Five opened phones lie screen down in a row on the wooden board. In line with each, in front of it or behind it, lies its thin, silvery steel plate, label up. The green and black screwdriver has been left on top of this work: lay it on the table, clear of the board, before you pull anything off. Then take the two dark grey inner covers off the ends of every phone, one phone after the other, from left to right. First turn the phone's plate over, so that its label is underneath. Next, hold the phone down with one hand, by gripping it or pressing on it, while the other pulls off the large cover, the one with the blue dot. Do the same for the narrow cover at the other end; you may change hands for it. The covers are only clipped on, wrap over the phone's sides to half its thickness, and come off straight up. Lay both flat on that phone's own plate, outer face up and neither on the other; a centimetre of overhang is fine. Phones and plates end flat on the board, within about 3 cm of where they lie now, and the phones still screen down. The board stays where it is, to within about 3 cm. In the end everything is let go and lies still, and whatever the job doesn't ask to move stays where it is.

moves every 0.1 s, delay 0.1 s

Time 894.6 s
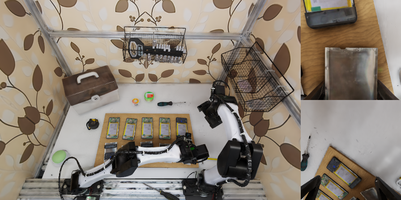C552 R579686359505596527548522415088 L549719320519592536596491474071

R500501495 L491498512505497503500
R501501496 L491498511505497503500
R500502497 L491498511505497503500
R500502498 L491498510505497503500
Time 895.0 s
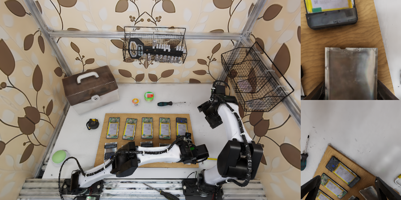C552 R579686358505597526548521415088 L549719320518591537596491474071

L492499507503498502500
L494499503
L497498500
L499497499
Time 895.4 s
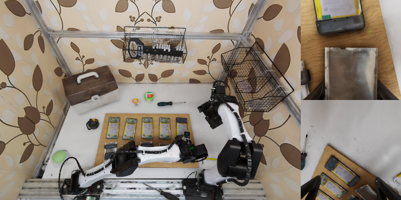C552 R579686358504597525548520415088 L547720323515590541597495475071

L499497499
L499497498
R498503503501498500500 L504489502501500497514
R496506506501495500500 L508482505503500494514
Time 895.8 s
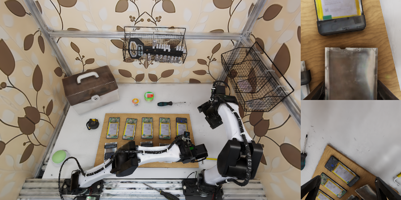C552 R579686358504597525548520415088 L547720323515590541597495475073

R492510510501490499500 L509482505503500495510
R488514514501485499500 L509482504503500495500
R484517514501482498500 L508479503502500495500
R480519514501479498500 L508474503502500496500
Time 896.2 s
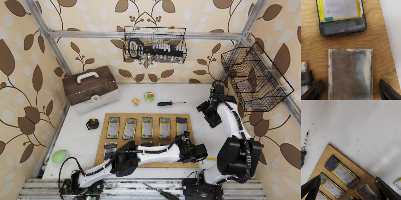C552 R578688361502597525555520419088 L547720323515590542597495476084

R478518513501477497500 L508463503502500496500
R479517514501476497500 L508452503502500496500
R479517513500476496500 L509457510505507498478
R479517512498475496500 L508467517508513501478
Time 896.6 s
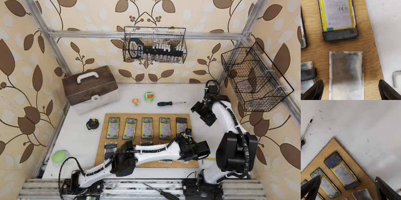C552 R572693364499597526571519432088 L549710324519588543597491475080

R478519510495475496500 L505484531513523509467
R478519510493474496500 L506488542518530513479
R478518512492474496500 L511489551524536516468
R478518512490475496500 L516491555528539518479
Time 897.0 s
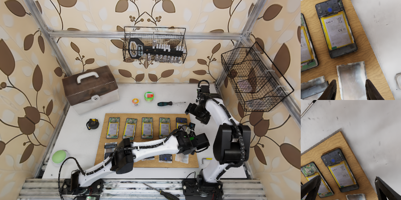C552 R566699368497598519586512451088 L548705333519586547590504457038

R478520510488476496500 L519494555529539519473
R479521508486477496500 L519499554529537520484
R481520504486478496500 L517510553527533520493
R482519502485480496500 L515519553524529520500
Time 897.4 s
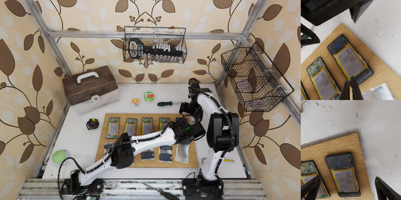C552 R559706374496600509596506471088 L550701350523577560567532433003

R485516500486483496500 L513530545519524517500
R486514500488486496500 L512534537515519515500
R490509498492490497500 L510527523510514510500
R493505498495494498500 L511517513506509505500
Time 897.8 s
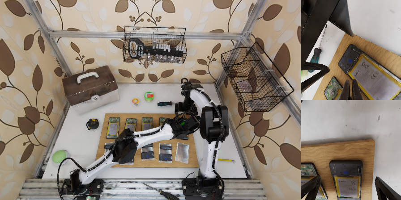C552 R554711378498600498599501486088 L549709364522572566544553428002

R496502496497496499500 L511508505504506501500
R498501496497498499500 L512504503503504498500
R498502495497498499500 L512505503502502497500
R498502495497499499500 L511506502501502497500
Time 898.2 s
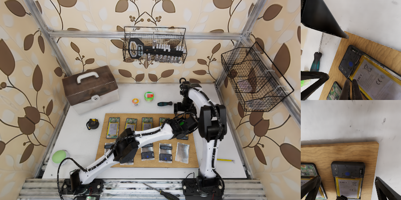C552 R553711378499600497599501490088 L549711365522571567537557427002

R498503495497499499500 L510506502501501497500
R498503494497499499500 L510505502501501497500
R498503495 L509505502501501497500
R498501497 L508502501
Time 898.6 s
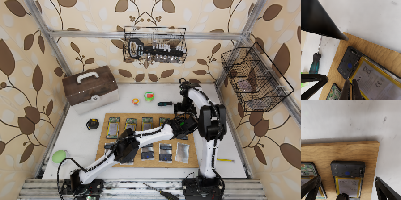C552 R553711377499600495599501490088 L550712366523570567537558427002

R499501498 L506497501
L505494500
L503495500
L502498499
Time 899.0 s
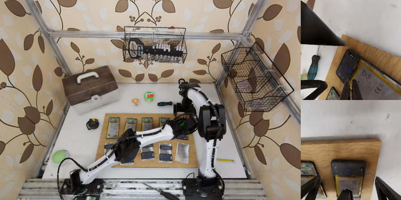C552 R553712377500600494600500491088 L551713366524569568538558428002

hold
hold
L499501498
L499502498
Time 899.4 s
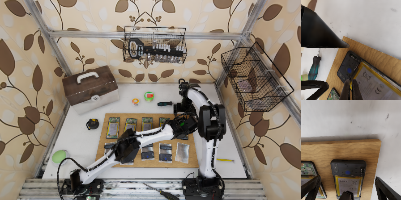C552 R553712377500600494600500491088 L552712366525569568538558428002

L499502498
L499501499
L499501499
L498501499
L499501499
L498501499
L498501499
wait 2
R499503500502500500500 L500502500
R498507499503501500500 L501502500500500499500
R498513496 L502507500
R498515495503502500500 L503511500501501498500
R498511498503502500500 L503514500
R499506501504502500500 L504513500501501498500
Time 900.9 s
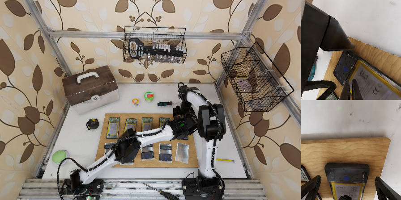C552 R553718374500600492600499491089 L551716366524570567537557427002

R499503504505502500500 L505506501
R499503503504502500500 L503505500500501499500
R499502501503502500500 L500509499499501501500
R500503500 L498514497498502503505
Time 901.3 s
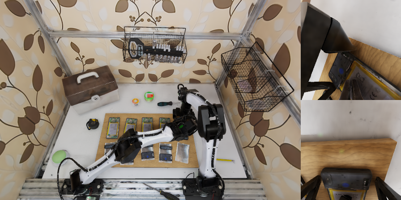C552 R553720374500600493600499491089 L551718366525569568537558427002

R500503500 L494524493496502505505
R500503500 L490535490494503508500
R499503500 L484546486491503512500
R500503500 L478557482488504515500
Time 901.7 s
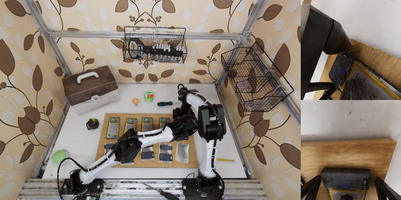C552 R553721374500600494600500491089 L551718366525569568537558428002

R500503500 L478556482488504515500
R500503499 L479555482489504515500
R500503499 L479555482489504515500
R500503500 L479555483488503515500
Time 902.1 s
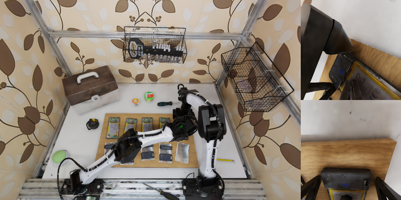C552 R553721374500600494600500491089 L551718366526568568537558428002

R500503500 L479555483488503515500
R500503499 L479555482488503515500
R500503499 L480555482488503515500
R500503499 L479555482488503515500
R500498501 L479555482488503515500
R500493504 L479555483488503515500
R500494505 L479555483488503515500
R500496506 L479555482488503515500
R500499503 L479555482488503515500
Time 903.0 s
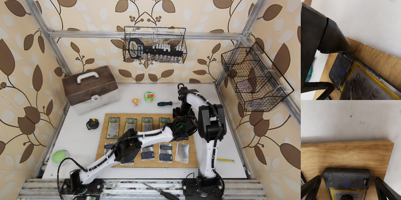C552 R553720375500600495600500490089 L551718366526568568537558428002

L479555482488503515500
L479555482488503515500
L479555483488503515500
L479555482488503515500
R500498501 L479555482488503515500
R500498501 L479555483488503515500
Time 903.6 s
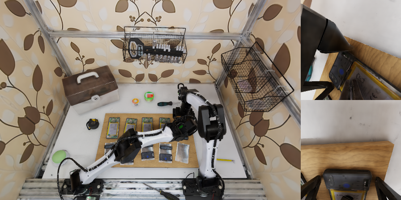C552 R553720375500600495599500490089 L551718366526568568537558428002

L479555483488503515500
L479555482488503515500
L480555482488503515500
R500500499499500500460 L479555482488503515500
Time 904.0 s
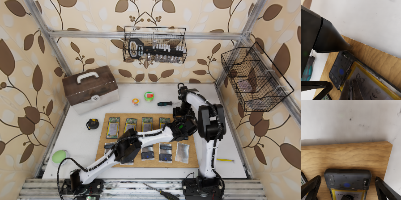C552 R552719375500600495599500489089 L551718366526568568537558428002

R500500500499499500460 L479554482488503515500
R500500500499499500460 L479555483488503515500
R500500500500499500460 L479555483488503515500
R500500500500500500460 L479555482488503515500
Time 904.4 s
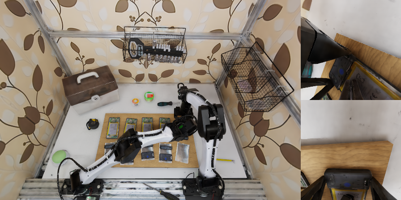C552 R552719375500600494599500489072 L551718366526568568537558428002

R500500500497500500490 L479555482488503515500
R501499500494500501490 L479554483488503515500
R500498500491499501490 L479555482488503515500
R499498499490499502490 L479555482488503515500
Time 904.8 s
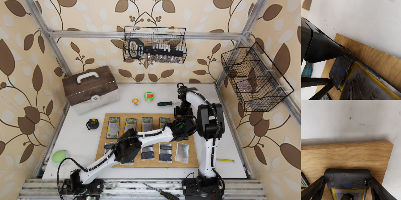C552 R552719375500600490599499489072 L551718366526568568537558428002

R499497499491499502490 L479555482488503515500
R499497499492499503490 L479555483488503515500
R499496499494500503490 L479555483488503515500
R499495499497500503490 L479555482488503515500
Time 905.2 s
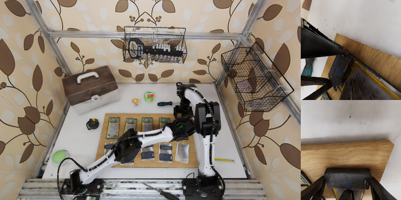C552 R552718375501598481599497490072 L551718366526568568537558428002

R499492499 L479555482488503515500
R499489499 L479555482488503515500
R500488499 L479555483488503515500
R500488499 L479555483488503515500
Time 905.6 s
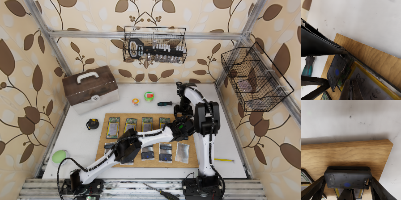C552 R552717376501598480599497489072 L551718366526568568537558428002

R500490498 L479555482488503515500
R500492497 L479555482488503515500
R500494497 L479555482488503515500
R500494497 L479555482488503515500
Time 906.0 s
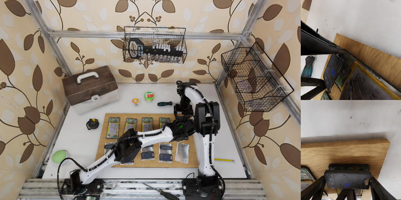C552 R552716376501598480599497489072 L551718366526568568537558428002

R500494497 L479555483488503515500
R500494498 L479555482488503515500
R500495499 L479555482488503515500
R500495499 L479555483488503515500
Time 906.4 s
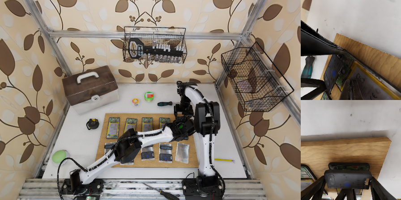C552 R552716375500598479599498490072 L551718366526568568537558428002

R500495500 L479555483488503515500
R500496501 L479555482488503515500
R500496501 L479555483488503515500
R500496501 L479555483488503515500
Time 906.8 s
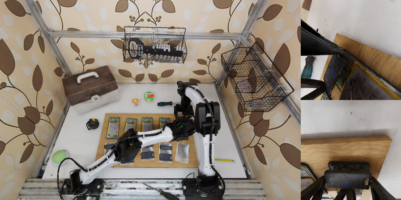C552 R552715375499598478599499490072 L551718366526568568537558428002

R500496501 L479555482488503515500
R500496501 L479555482488503515500
R500498501 L479555483488503515500
L479555483488503515500
L479555482488503515500
